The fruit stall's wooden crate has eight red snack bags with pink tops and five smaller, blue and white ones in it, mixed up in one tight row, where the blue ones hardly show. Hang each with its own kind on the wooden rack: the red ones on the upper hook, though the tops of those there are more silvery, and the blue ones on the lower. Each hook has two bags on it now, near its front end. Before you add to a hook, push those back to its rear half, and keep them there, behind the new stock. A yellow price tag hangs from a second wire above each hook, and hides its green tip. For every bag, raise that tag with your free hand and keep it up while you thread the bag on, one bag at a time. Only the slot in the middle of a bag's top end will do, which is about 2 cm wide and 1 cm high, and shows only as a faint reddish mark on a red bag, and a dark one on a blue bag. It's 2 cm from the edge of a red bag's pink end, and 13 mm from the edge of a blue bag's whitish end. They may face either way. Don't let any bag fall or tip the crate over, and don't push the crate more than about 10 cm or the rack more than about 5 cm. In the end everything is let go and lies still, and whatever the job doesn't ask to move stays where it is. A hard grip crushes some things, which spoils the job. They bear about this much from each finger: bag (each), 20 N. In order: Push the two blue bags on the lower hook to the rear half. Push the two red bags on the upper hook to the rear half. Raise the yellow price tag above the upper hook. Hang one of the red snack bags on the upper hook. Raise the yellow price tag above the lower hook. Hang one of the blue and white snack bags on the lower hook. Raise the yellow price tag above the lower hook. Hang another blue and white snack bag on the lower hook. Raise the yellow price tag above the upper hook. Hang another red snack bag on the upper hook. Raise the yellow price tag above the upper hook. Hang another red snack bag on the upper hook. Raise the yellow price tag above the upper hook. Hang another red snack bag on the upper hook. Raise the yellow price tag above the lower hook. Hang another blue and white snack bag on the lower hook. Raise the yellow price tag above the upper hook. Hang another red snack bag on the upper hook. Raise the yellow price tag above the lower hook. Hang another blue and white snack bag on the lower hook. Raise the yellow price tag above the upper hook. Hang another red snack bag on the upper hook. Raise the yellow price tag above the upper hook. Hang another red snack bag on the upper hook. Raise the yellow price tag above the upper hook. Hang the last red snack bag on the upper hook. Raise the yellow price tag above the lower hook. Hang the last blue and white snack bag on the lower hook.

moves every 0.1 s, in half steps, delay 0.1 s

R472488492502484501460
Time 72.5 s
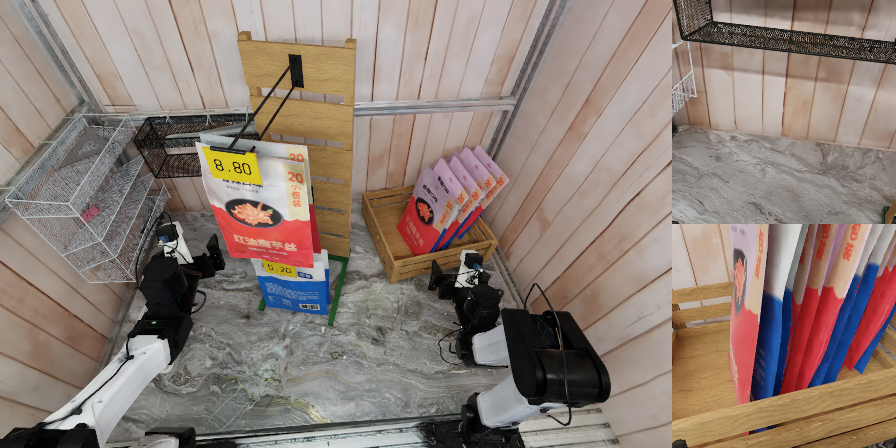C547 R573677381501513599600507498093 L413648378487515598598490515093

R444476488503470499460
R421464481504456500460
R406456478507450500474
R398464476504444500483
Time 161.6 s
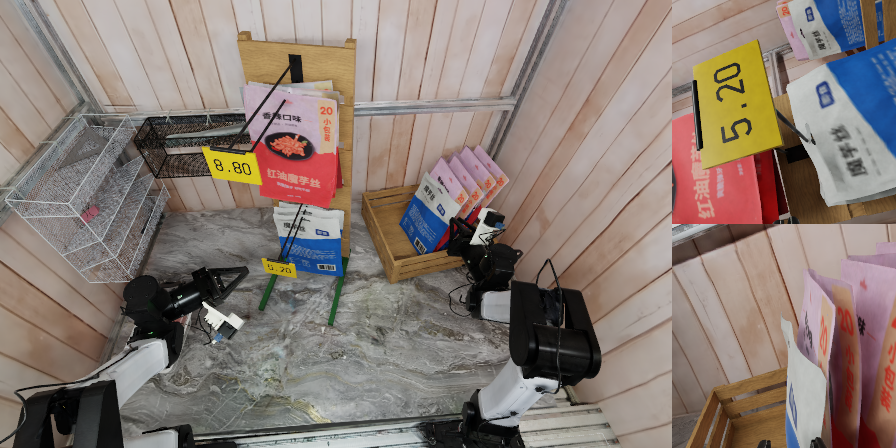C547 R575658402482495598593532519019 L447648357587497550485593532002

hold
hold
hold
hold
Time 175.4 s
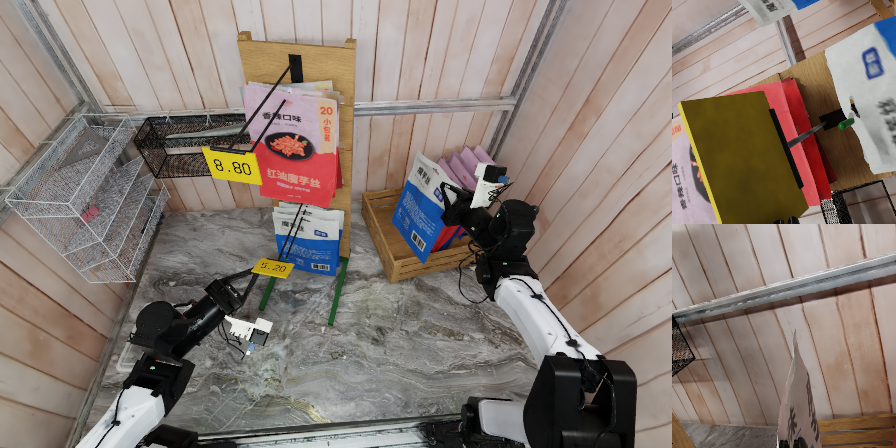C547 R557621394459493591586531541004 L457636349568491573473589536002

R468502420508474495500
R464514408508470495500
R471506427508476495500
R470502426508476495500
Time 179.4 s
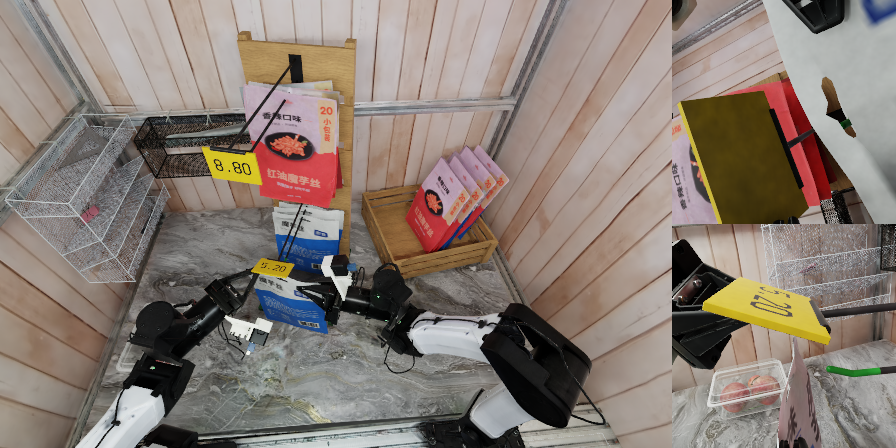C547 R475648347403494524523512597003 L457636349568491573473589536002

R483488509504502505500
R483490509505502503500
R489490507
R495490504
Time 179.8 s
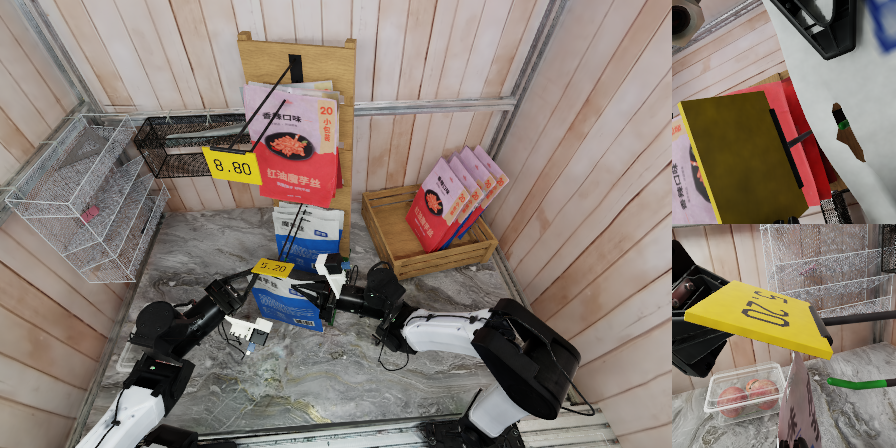C547 R473648348403493524523511597003 L457636349568491573473589536002

R498494503
R501494503
R499494502
R499494502
R499494502
R499494502
R500496500
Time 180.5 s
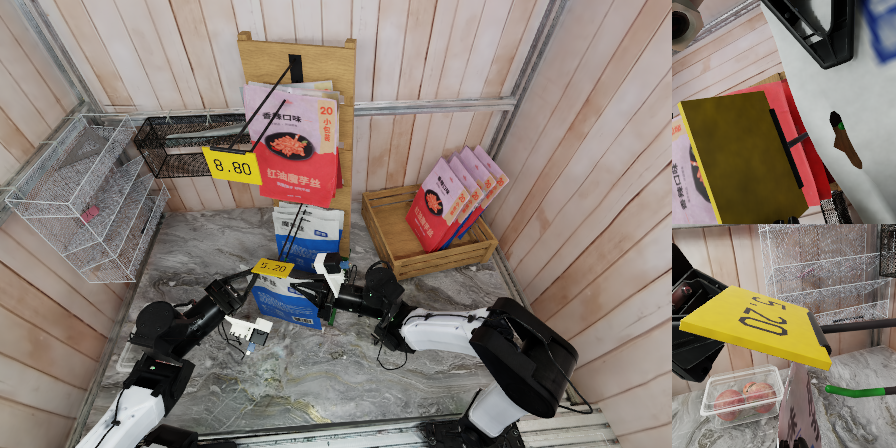C547 R472647348403492525524510597003 L457636349568491573473589536002

hold
hold
hold
hold
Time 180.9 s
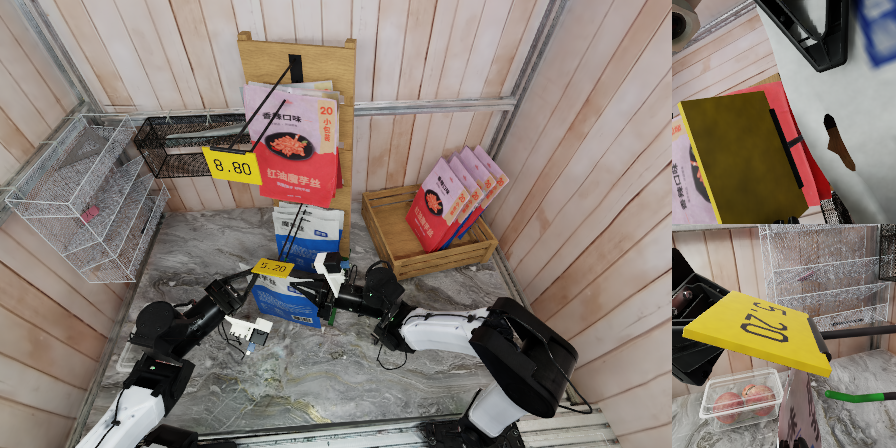C547 R472647348404491525524509597003 L457636349568491573473589536002

hold
R500506504
R497508510
R496510511
R498506511
R501498505
R502496504
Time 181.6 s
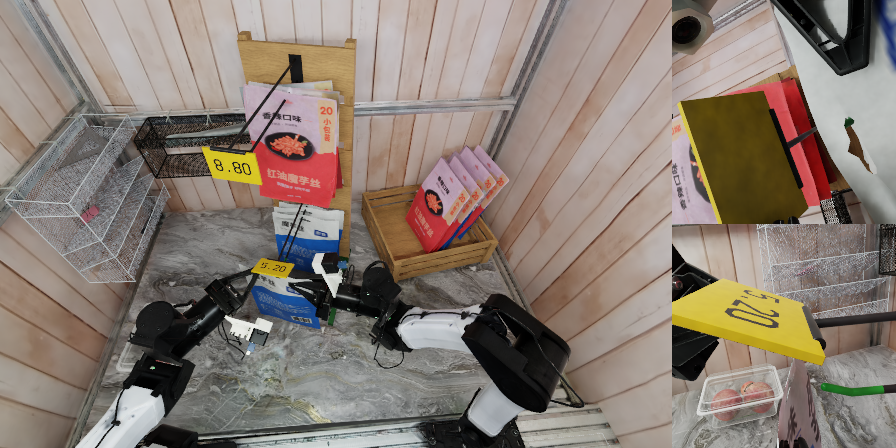C547 R471649349403492525524510597003 L457636349568491573473589536002

R503496502
R502496504
R502496504
hold
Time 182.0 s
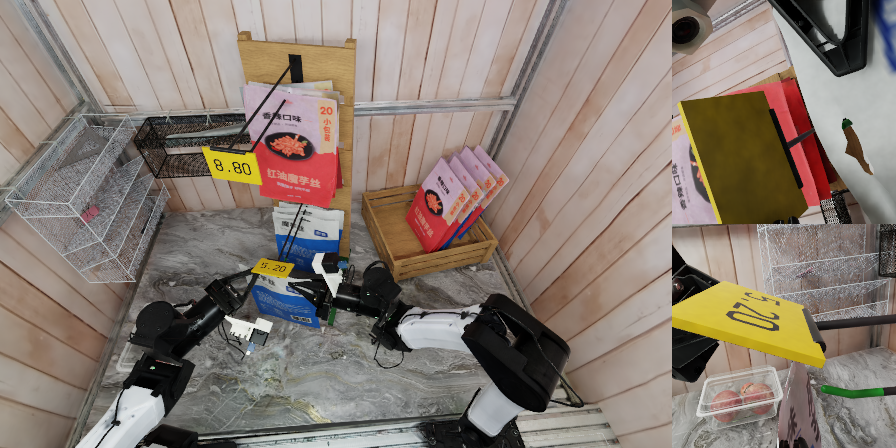C547 R471648349404492525524510597003 L457636349568491573473589536002

hold
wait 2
R504502505
R508502510499502502500
R509502512
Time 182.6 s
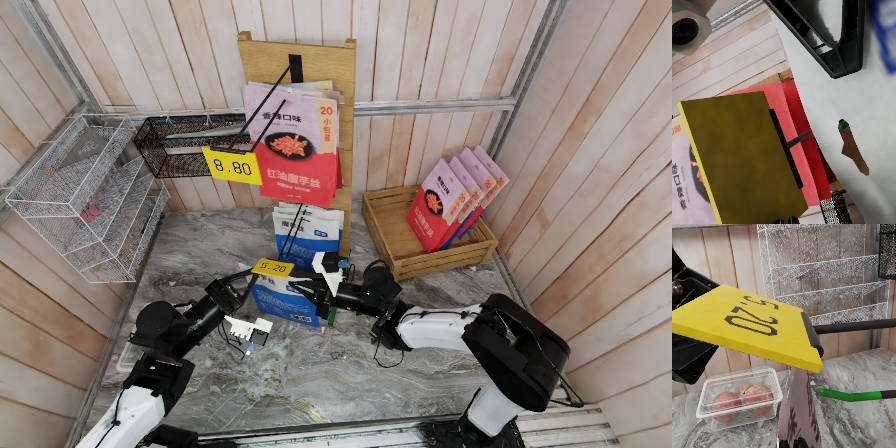C547 R471648350404491525524509597003 L457636349568491573473589536002

R509502512497504501500
R509502512
R508502510498504499500
R509502512
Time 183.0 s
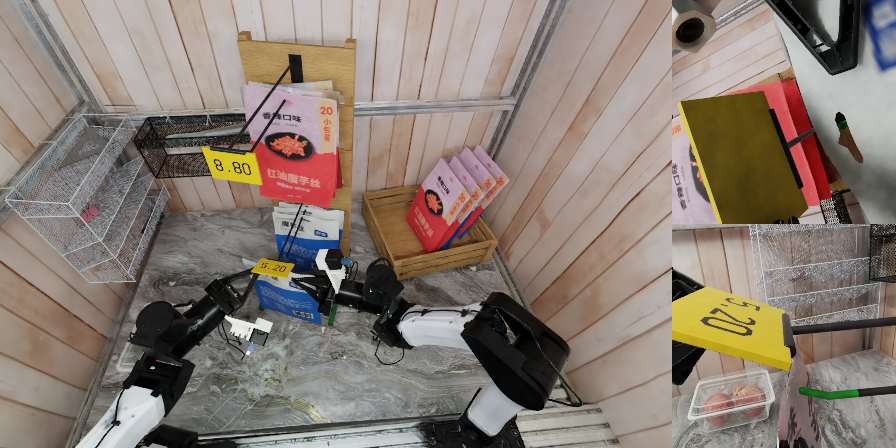C547 R473648352404491527526509596003 L457636349568491573473589536002

R509502512498504499500
R509502512
R511504513497504498500
R512506512497504498500
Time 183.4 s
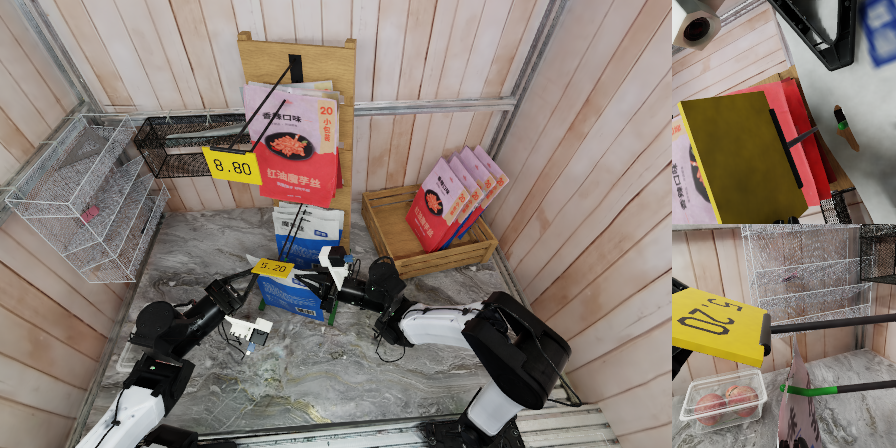C547 R474648354405491529528509596003 L457636349568491573473589536002

R510508511497504498500
R512508512497506498500
R514510515497506498500
R514510515497508498500
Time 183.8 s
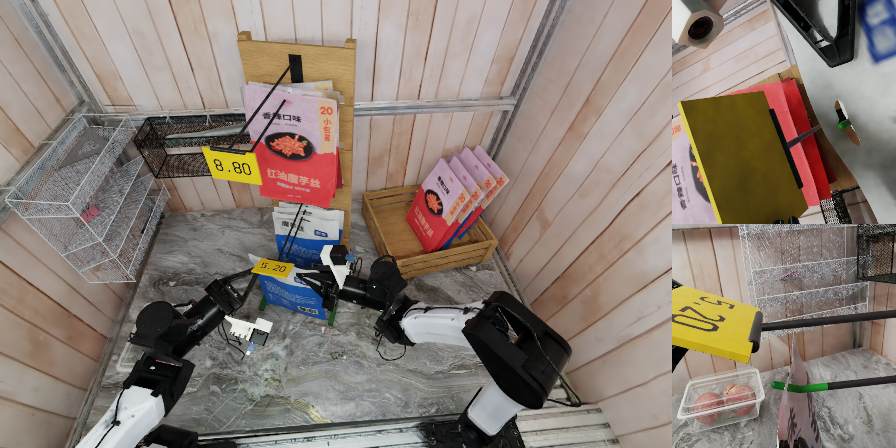C547 R475648355405491529528509595003 L457636349568491573473589536002

R513508513496506500500
R509508508496506500500
R507508504
R503508502
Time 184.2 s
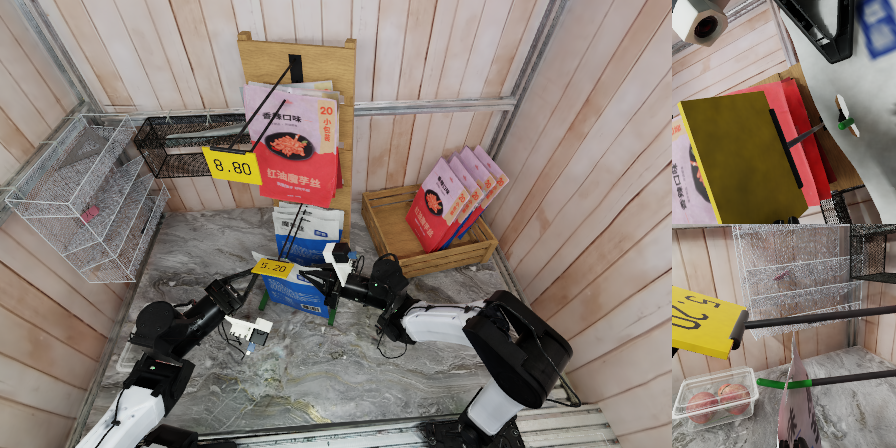C547 R476648356405491531530509595003 L457636349568491573473589536002

R503508502
R503508502
R503508499
R503508499
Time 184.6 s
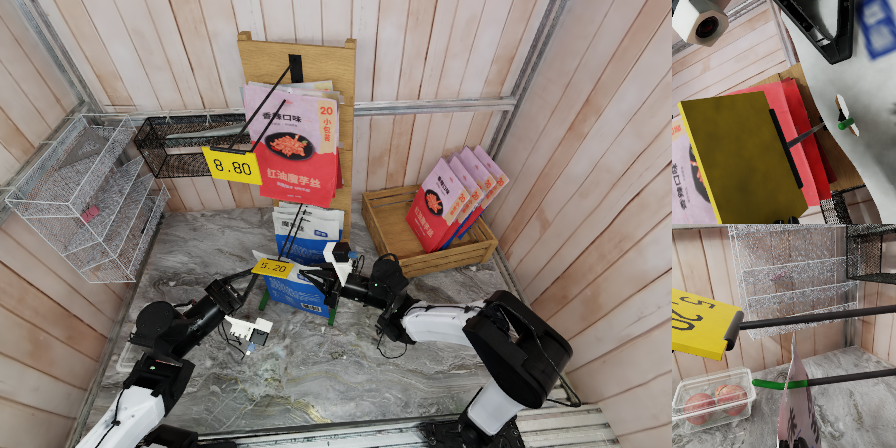C547 R477648357406491532531510595003 L457636349568491573473589536002

R502506497
hold
hold
hold
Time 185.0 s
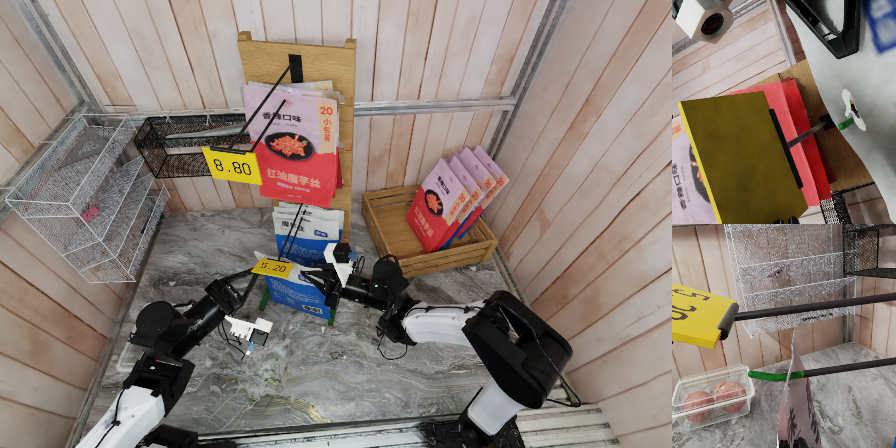C547 R477650357406492533532511594003 L457636349568491573473589536002

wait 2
R502498524502492501500 L501506503497508501500
R505498550502486501500 L501512505496516500500
R507498574503484502500 L504516509493522500500
R506494583503482502500 L503510507495526497500
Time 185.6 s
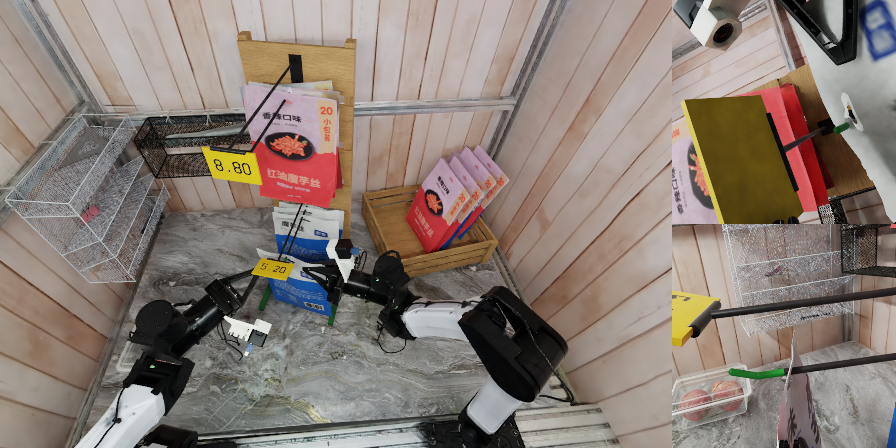C547 R479650365406492532531511594003 L456638350571493570474590534002

R507496574503482502500 L508504502497528498500
R508496572502484501500 L509494501500528496500
R503498549502486501500 L509480496507524497500
R504500551501488498500 L509482501507522497500
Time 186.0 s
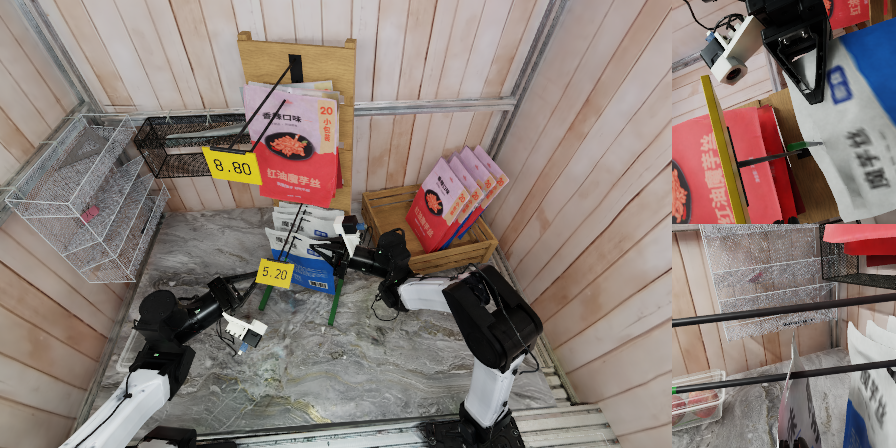C547 R482650377405491529528511595003 L457644351578498563478593530002

R506504560501490498500 L507486504504522498500
R505504554499492497500 L506488506504518498500
R504512535497494498516 L504494512504516498500
R498510511495494497516 L505498515504516498500
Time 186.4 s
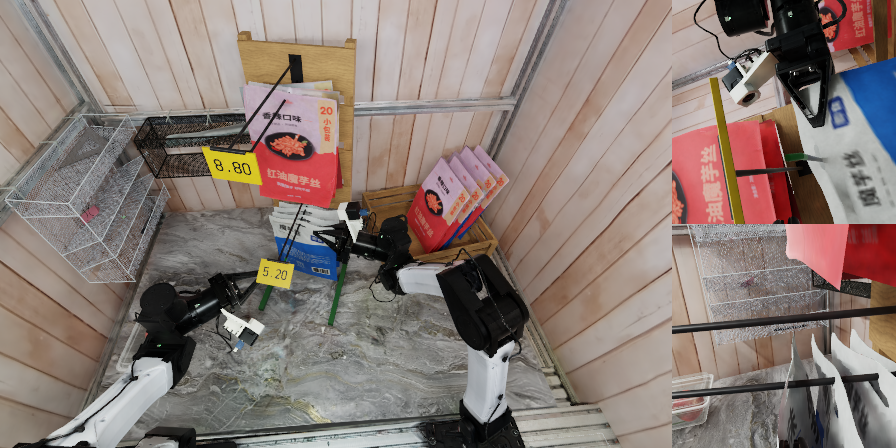C547 R484649386404489527526509596006 L457645352583497556483594530002

R492512502495494497510 L503504530504512500500
R492512502495494497500 L502506539504510500500
R521512496495494497500 L496502537506506501500
R550512490495496497500 L489500533509504501500
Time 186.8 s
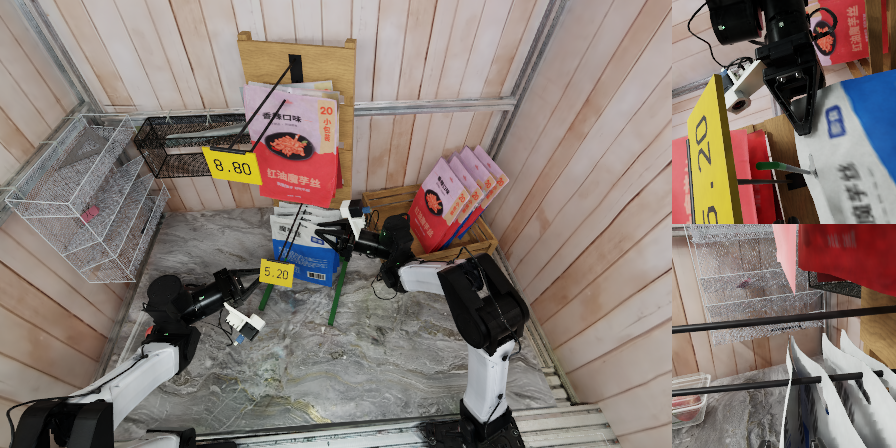C547 R484648386404489527526509596019 L458648357586498551485595529002

R569512483497496498500 L486496527509502501500
R586504481496502500500 L476494516508502502500
R587484475501506503500 L467492508506502501500
R572476473504506505500 L466490503
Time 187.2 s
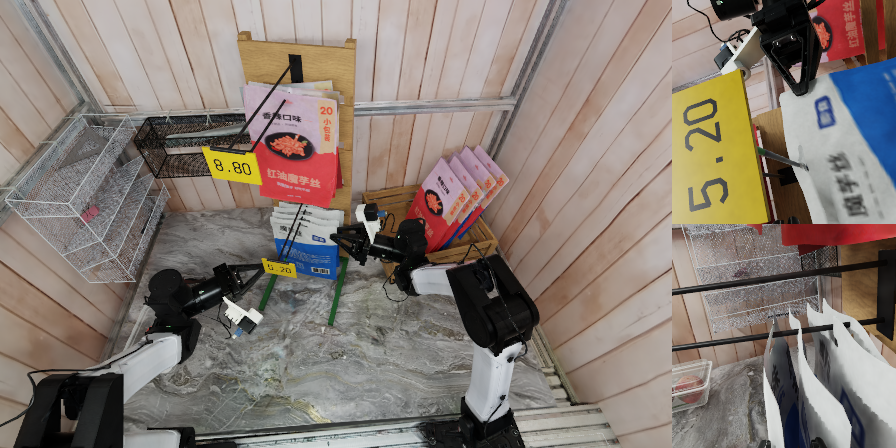C547 R495653386405492529528513595019 L456650360586498551485594530002

R573476483504514505500 L467488489504500500500
R576482494499524506500 L468486479
R567488498497524505500 L474486477
R574486505496530507500 L479474469502492497500
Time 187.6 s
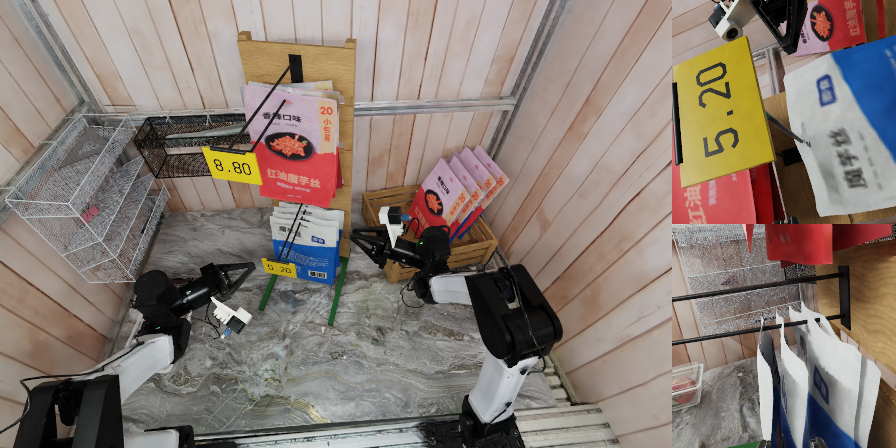C547 R508651384408490537535514593019 L450647359586497552484593532002

R579484512498536508500 L484466465498484492500
R571488510496532507500 L486468468496482491500
R576486513496536507500 L483456474497472486500
R581488513495538509500 L482456480494462483500
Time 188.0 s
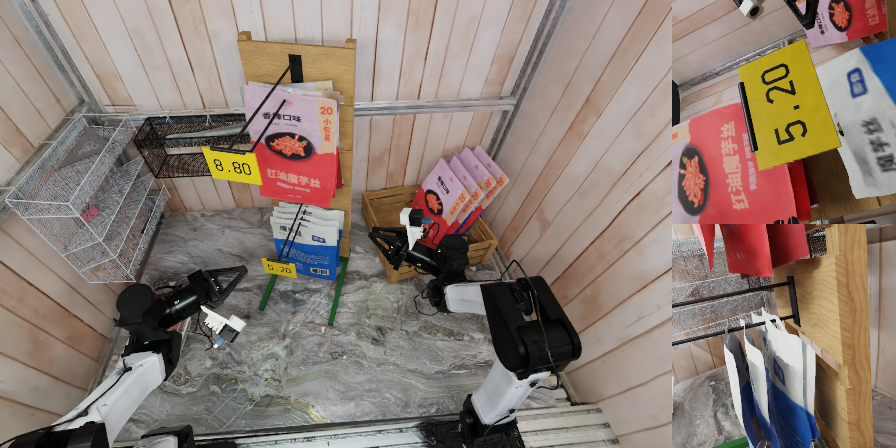C547 R519649385415488551549516586019 L448640352583492555485592537002

R574492512496534507500 L483466485491464483500
R578492514496536507500 L485456486491462480500
R582492514495540509500 L484456492487462478500
R573492511496534507500 L484466500486464480500
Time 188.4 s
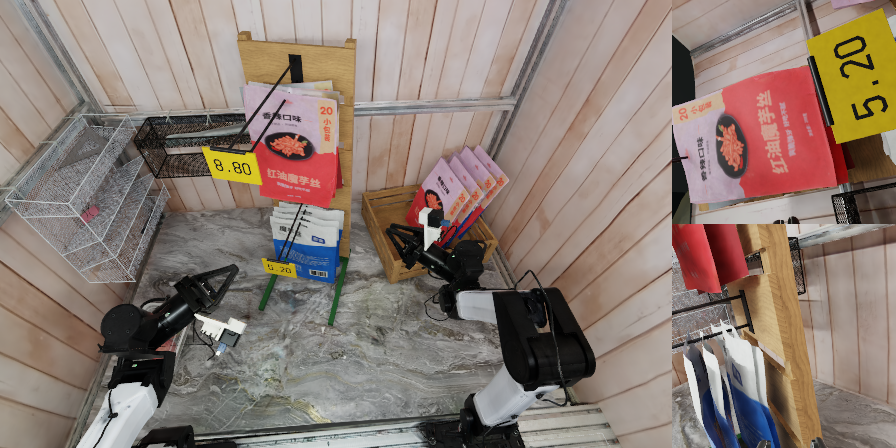C547 R530649387425487565562520576019 L448629346573484566486591538002

R573492511496534507500 L486452503492470479500
R571494510493534508500 L491438511496474476500
R575500510491536507500 L496424511498478473500
R578500510490536508500 L497410505504482470500
